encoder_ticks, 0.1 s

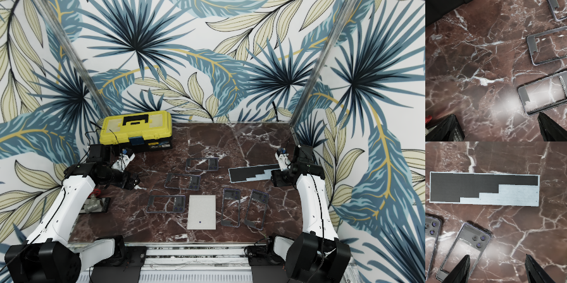R joints -17 68 57 -56 -9 -23, 265 -351 155, 41 5 -91, 14 -99 0, 60. L joints 4 67 57 -56 10 21, 267 294 157, 39 -15 -91, -34 -94 1, 93. Camera -110 -61 878, 62 -1 -78, -1 -100 0
1860,2821,2697,1410,1944,1792,60,2093,2815,2698,1408,2160,2289,93

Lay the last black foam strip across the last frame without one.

done
